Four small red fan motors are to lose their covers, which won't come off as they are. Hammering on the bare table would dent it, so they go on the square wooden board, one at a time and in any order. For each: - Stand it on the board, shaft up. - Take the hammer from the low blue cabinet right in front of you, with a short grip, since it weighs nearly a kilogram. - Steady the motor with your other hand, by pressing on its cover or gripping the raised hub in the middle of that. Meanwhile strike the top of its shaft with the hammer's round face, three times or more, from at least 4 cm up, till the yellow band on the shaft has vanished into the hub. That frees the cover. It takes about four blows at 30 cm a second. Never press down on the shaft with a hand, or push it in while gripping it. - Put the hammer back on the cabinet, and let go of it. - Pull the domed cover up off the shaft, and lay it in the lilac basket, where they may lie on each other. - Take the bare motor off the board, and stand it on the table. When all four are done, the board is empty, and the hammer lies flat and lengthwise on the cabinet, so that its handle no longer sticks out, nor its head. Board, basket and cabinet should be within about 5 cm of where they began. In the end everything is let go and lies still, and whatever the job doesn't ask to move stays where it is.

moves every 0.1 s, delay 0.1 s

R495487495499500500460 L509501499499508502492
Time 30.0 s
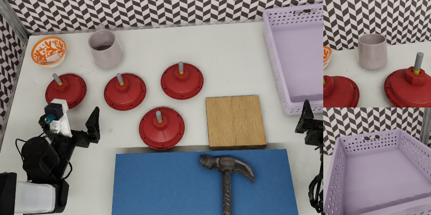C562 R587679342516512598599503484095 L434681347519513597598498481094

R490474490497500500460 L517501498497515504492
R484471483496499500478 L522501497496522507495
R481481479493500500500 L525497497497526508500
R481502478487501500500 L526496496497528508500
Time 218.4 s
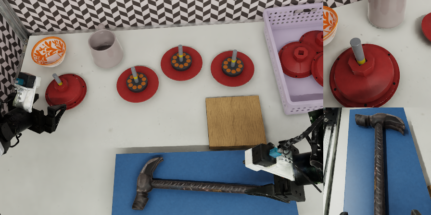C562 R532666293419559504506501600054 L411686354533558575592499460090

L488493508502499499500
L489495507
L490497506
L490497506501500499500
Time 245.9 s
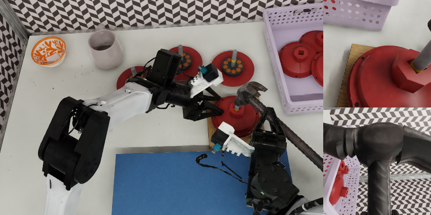C562 R550665331521497598500400497019 L526697352588546495507477403051

R501436498506499508490 L496515499499498505500
R499469503501499508490 L496515500499498505500
R499506506492499504490 L496515499499498505500
R497536505487499495490 L496515498498498506500
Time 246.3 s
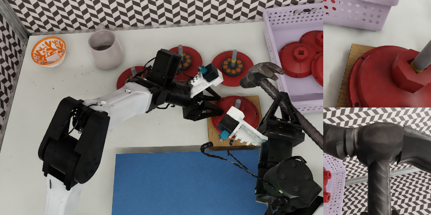C562 R551646330522491597513402488019 L526697352588546495507477403051

R495546503485499489490 L496516498498498506500
R494544502495499488490 L496515499498498506500
R493544503504500488490 L496515499498498506500
R495541503504500491490 L496515499498498506500
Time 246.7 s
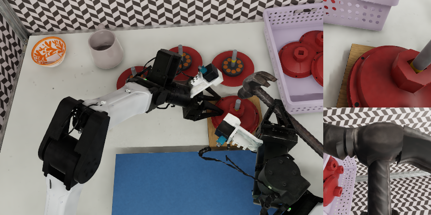C562 R550658331522499598504400498019 L526697352588546495507477403051

R499528501503500496490 L496515499499498505500
R502486498503500501490 L496515499499498505500
R503463497501499503490 L496515499498498506500
R503446497503499505490 L496516498498498506500
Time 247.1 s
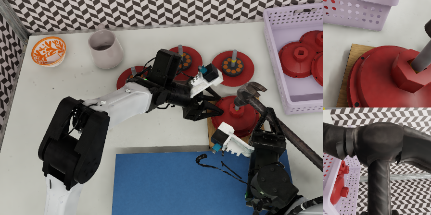C562 R550666331521497598500400497019 L526697352588546495507477403051

R502436498507499508490 L496515498498498506500
R497459502504499506490 L496515499498498506500
R495488504 L496515499498498506500
R494507504495499496490 L496515499498498506500
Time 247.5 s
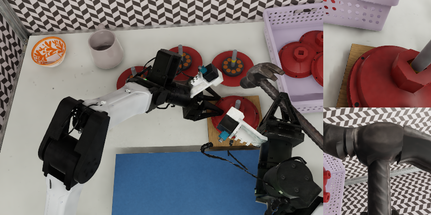C562 R551646330522490597511401487019 L526697352588546495507477403051

R495510504495499496490 L496515499499498505500
R496505503497499498490 L496515500499498505500
R497502503 L496515499499498505500
R496500503 L496515498498498506500
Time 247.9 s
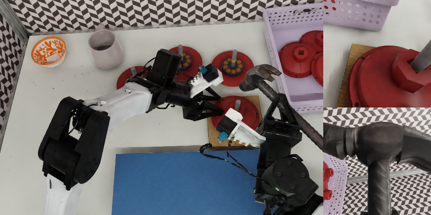C562 R551649330522494597507401492019 L526697352588546495507477403051

R497498503 L496515498498498506500
R497496502 L496516498498498506500
R497496502 L496515499498498506500
R497497501 L496515499498498506500
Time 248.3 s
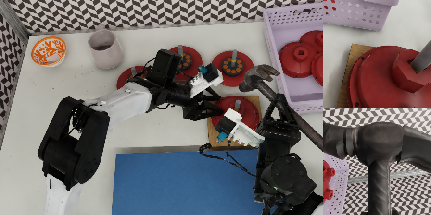C562 R551649330522494597507401493019 L526697352588546495507477403051

R499499501 L496515499498498506500
L496515499499498505500
L496515500499498505500
L496515499498498506500
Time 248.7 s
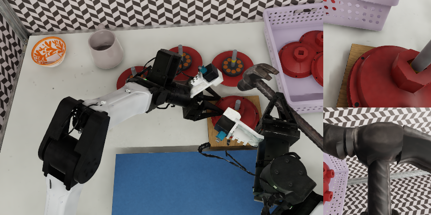C562 R550648331521494598507401492019 L526697352588546495507477403051

L496515498498498506500
R502509501497500502490 L496515498498498506500
R503518502494500504490 L496515499498498506500
R502529501492500499490 L496515499498498506500
R501535499491500493490 L496515499499498505500
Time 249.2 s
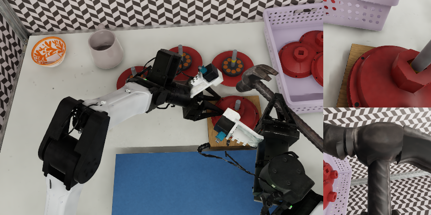C562 R550650331520497598510401495019 L526697352588546495507477403051

R500539498498501490490 L496515499499498505500
R501542497505502488490 L496515499499498505500
R504541496504502491490 L496516498498498506500
R509530495502503495490 L496515498498498506500
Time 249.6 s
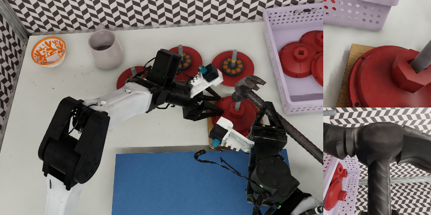C562 R548664333519499598501400499019 L526697352588546495507477403051

R511486492503502501490 L496515499498498506500
R511462492501502503490 L496515499498498506500
R511446491503502505490 L496515499498498506500
R510437492506502508490 L496515499499498505500
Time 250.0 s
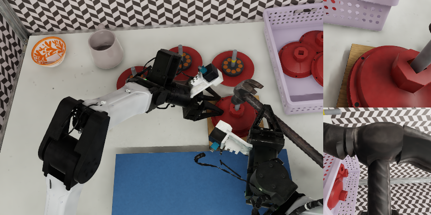C562 R548662332519497598501400497019 L526697352588546495507477403051

R507461495504502505490 L496515500499498505500
R506491497 L496515499498498506500
R505511498495502496490 L496516498498498506500
R504514499494502495490 L496516498498498506500
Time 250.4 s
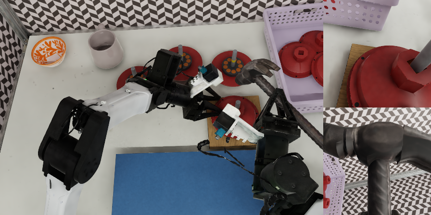C562 R549646332520490597511401488019 L526697352588546495507477403051

R504510498496502497490 L496515499498498506500
R505507497497502498490 L496515499498498506500
R505505497 L496515499498498506500
R505503497 L496515499499498505500
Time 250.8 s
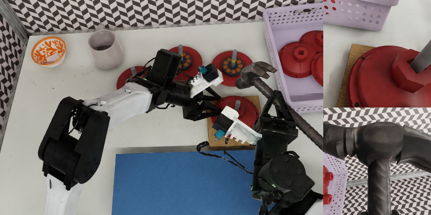C562 R549648332520493598508401492019 L526697352588546495506477403051

R504502497 L496515499499498505500
R503500497 L496515499498498506500
R502499498 L496516499498498506500
R502498499 L496515498498498506500
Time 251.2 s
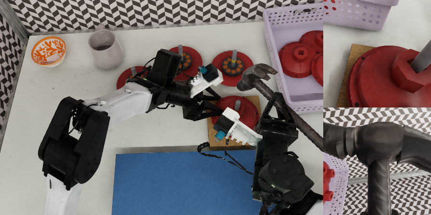C562 R550649331521494598506400493019 L526697352588546495506477403051

R501498499 L496515499498498506500
L496515499498498506500
L496515499499498505500
L496515499499498505500
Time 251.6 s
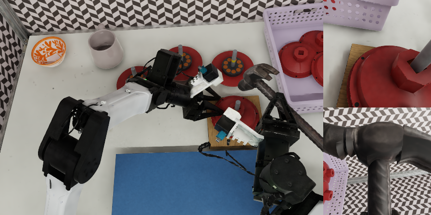C562 R550649331522494597507401492019 L526697352588546495506477403051

L496515499498498506500
R491505495495498503490 L496515499498498506500
R482511489490497505490 L496516498498498506500
R475515483484495507490 L496515499499498505500
R471517483480494507490 L496515499498498506500
R473516485477494508490 L496516499498498506500
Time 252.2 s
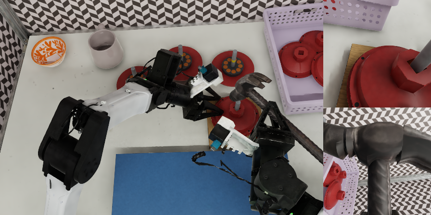C562 R545652327516504599513401502019 L526697352588546495506477403051

R476518485476494508490 L496515498498498506500
R478522484475493507490 L496515499498498506500
R479524483474493506490 L496515499498498506500
R480523484474492506490 L496515499499498505500
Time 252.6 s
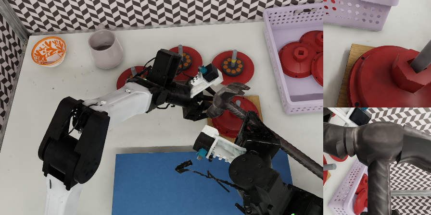C562 R535656322503526597522406525019 L526697352588546495506477403051

R480519485475493507490 L496515500499498505500
R480517486477493507490 L496515499498498506500
R478517487477492506490 L496516498498498506500
R477518487477491506490 L496515498498498506500
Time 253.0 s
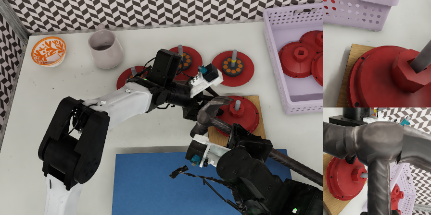C562 R527661317487548587527418550019 L526697352588546495506477403051

R477517487477491506490 L496515499498498506500
R476515487478491506490 L496515499498498506500
R477513488478491507490 L496515499499498506500
R477512489478491507490 L496515499499498505500
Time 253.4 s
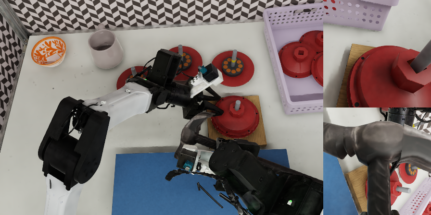C562 R519667311472566570526435571019 L526697352588546495506477403051

R476512488478491507490 L496515499499498505500
R474512486478490507490 L496515499498498506500
R472512484478489508490 L496516498498498506500
R472512482477488508490 L496515499498498506500
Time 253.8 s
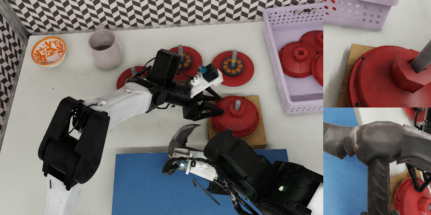C562 R512671307460576551522455586019 L526697352588546495506477403051

R471512481476488508490 L496515499498498506500
R470512480476488509490 L496515499498498506500
R469512478476488509490 L496515499499498505500
R468514478477488509490 L496514500499498505500
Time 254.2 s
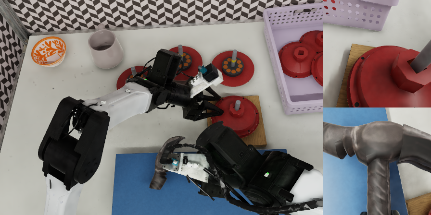C562 R505677302449581529516476596019 L526697352588546495506477403051

R467515479478489510490 L496515499498498506500
R470516484483491509490 L496516498498498506500
R474515489487493508490 L496515498498498506500
R479513492491495507490 L496515499498498506500
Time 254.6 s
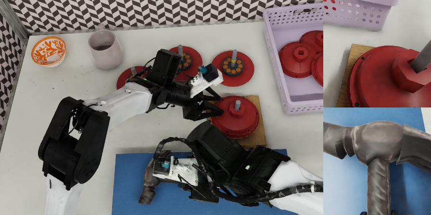C562 R498683297443581511509493599019 L526697352588546495506477403051

R485509492492496505490 L496515499498498506500
R491508491493496503490 L496515499499498506500
R496508490492496501490 L496515499499498505500
R497509489492496500490 L496515499499498505500
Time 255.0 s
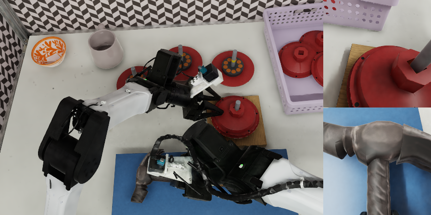C562 R494683298439578510509494599019 L526697352588546495506477403051

R498510489492496499490 L496515499498498506500
R498510489493496499490 L496516498498498506500
R499513490493497499490 L496515498498498506500
R500513492495498500490 L496515499498498506500
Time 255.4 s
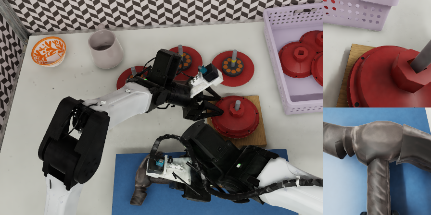C562 R493685297439579506507498600019 L526697352588546495506477403051

R501512494497499500490 L496515499498498506500
R501513496 L496515499498498506500
R500509498 L496515500499498505500
R499508499 L496515500499498505500
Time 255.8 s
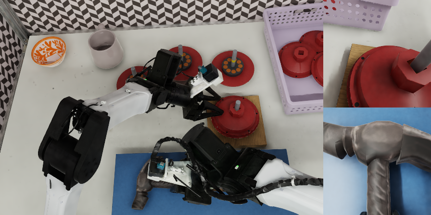C562 R494689296439579504507500600019 L526697352588546495506477403051

R499508499 L496515499499498506500
R500510498 L496515498498498506500
R501509498 L496515498498498506500
R501507497 L496515499498498506500
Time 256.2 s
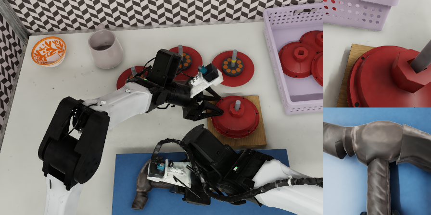C562 R493690296438579504507500600019 L526697352588546495506477403051

R500504498 L496515499498498506500
R500503498 L496515499498498506500
R501503498 L496515499499498505500
R501503497 L496515500499498505500
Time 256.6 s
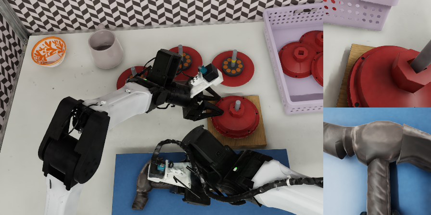C562 R493691296438579504507500600019 L526697352588546495506477403051

R501503498 L496515499498498506500
R501503498 L496515498498498506500
R501502498 L496515499498498506500
R501502498 L496515499498498506500
R502502499 L496515499498498506500
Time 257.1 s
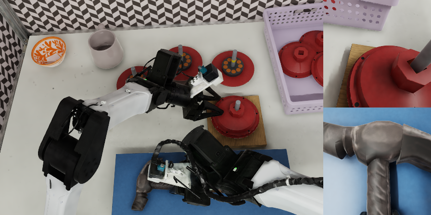C562 R493691296438578504506500600019 L526697352588546495506477403051

R502502499 L496515499499498505500
R502502499 L497515499499498505500
R502502498 L496515499498498506500
R502502499 L496515499498498506500
R502502499 L496515499498498506500
R502502499 L496515499498498506500
R502502499 L496515499499498505500
R502502499499500499540 L496515499499498505500
R502502499499500499540 L496515499498498506500
R503503498499500498532 L496515498498498506500
R508508497498501494500 L496515499498498506500
R509509498498501494500 L496515499498498506500
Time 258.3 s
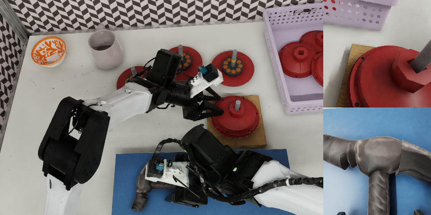C562 R491689296434575503505500600059 L526697352588546495506477403051

R510509498498502494500 L496515499498498506500
R509509498499501494500 L496515499499498505500
R507507499499501495500 L496515499499498505500
R505486500500501496500 L496503499499498506500
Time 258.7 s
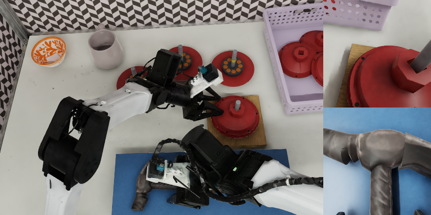C562 R492690295436577502505501600060 L526697352588546495506477403051

R503464501 L496492498498498506500
R507457506501504500500 L495480499499498506500
R516461510501507501500 L495468499501499505500
R526481511499511499500 L489459497505501505500
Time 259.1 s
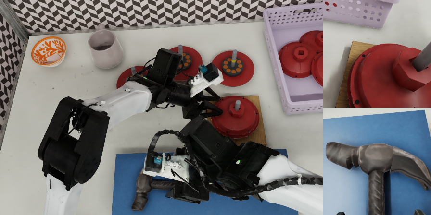C562 R493680297436577505507499600060 L525697352587550495509475403051

R531494515498515498500 L485450496509504503500
R530500518498517499500 L481442495513507501500
R531503518498519500500 L478434498517509498500
R531506518498520500500 L475433498519510497500
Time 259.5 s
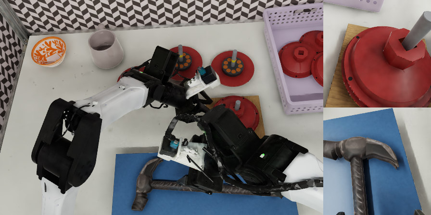C562 R501674302437576514520498598060 L519696349581559493509477403051

R530506519499522501500 L473437496520510496500
R528504521500523501500 L472442493518510496500
R528503523501524502500 L471447491515509496500
R528502525502524503500 L481457491511507496500
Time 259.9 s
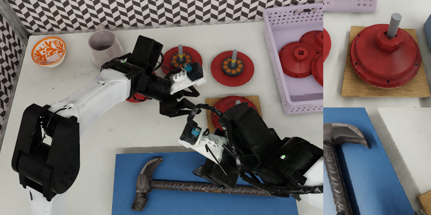C562 R511674307442577526540499592060 L510686349579561496502490401051

R528503525502525503500 L491464492508505495500
R528502525502525503500 L500468492506504495500
R528502525502525503500 L503468494505503494500
R529502526502525503500 L504465496506503494500
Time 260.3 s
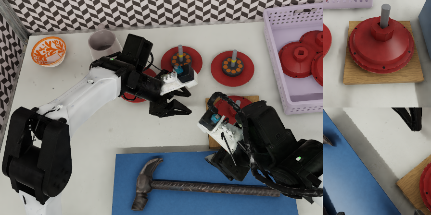C562 R519674314449576540560499580060 L505685348578563495499493400051

R529502525503525503500 L504465497506503493500
R529502525503523503500 L504467497505502494500
R530501525503522503500 L505473498504502494500
R528500524503520503500 L504484499502501496500
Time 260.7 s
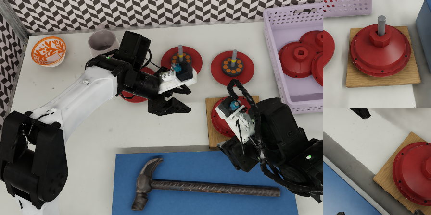C562 R528675321458575551577499564060 L505679347579561497498497400051

R524500521503517503500 L503493501
R520501517503514503500 L502498502
R513502512502510502500 L502499502
R511503510502508502500
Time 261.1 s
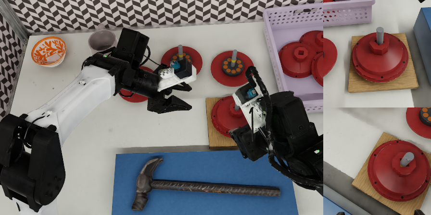C562 R535674326466574558586499551060 L506676347581559497497499400051

R510502509502506502500
R511503510502506502500 L500502501
R510503510502505501500 L500502501
R508503509502505501500
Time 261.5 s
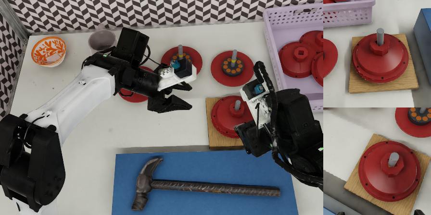C562 R538674329468573561588500547060 L506676347581558497497499400051

R508504509501504501500 L500502501
R508504509501504501500 L500502501
R506504508501503501500
R502504506
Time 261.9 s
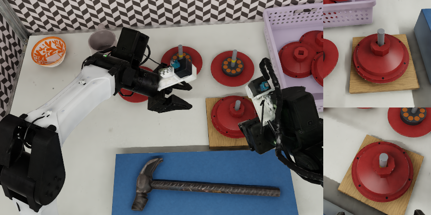C562 R541673330470573562590500544060 L506676347581558497497499400051

R500504505
R500504505
R500504505 L500502500
R500504505
R500505504
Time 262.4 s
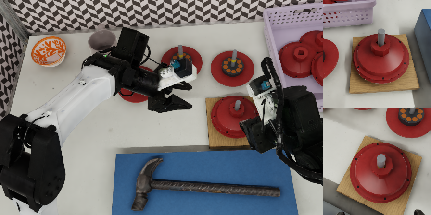C562 R541673331470572563590500543060 L506676347581558497497499400051

R500506502
R500506501
R500503500
hold
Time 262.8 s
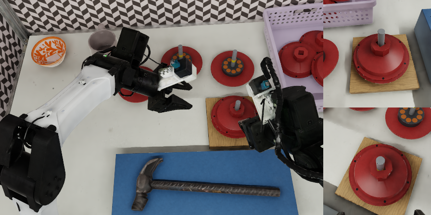C562 R541674331470572563590500543060 L506676347581558497497499400051

hold
hold
R498507507500500500516
R495514514500500500516
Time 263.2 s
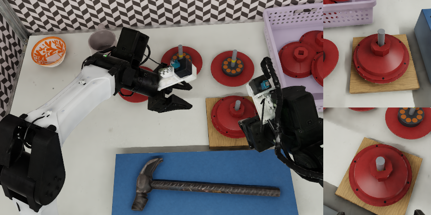C562 R541674332470572563590500543063 L506676347581558497497499400051

R493519520500500500509
R492519523
R491516524
R490513526503500501500
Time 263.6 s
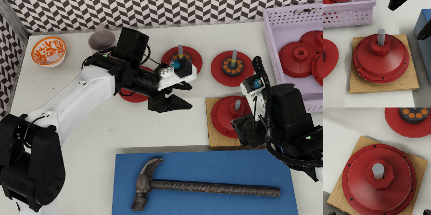C562 R539682336472574561591500542076 L506676347581558497497499400051

R492504520504500501500
R492500520504500501500
R491496521505500502500
R491498522504500502500
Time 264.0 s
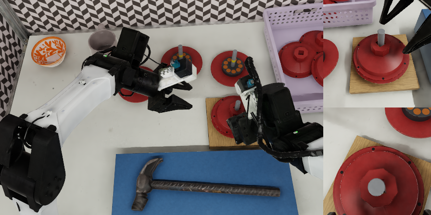C562 R538689341472575560591500542076 L506676347581558497497499400051

R493497517504500502500
R493496515504500501500
R493494515504500501500
R493496514503499501500
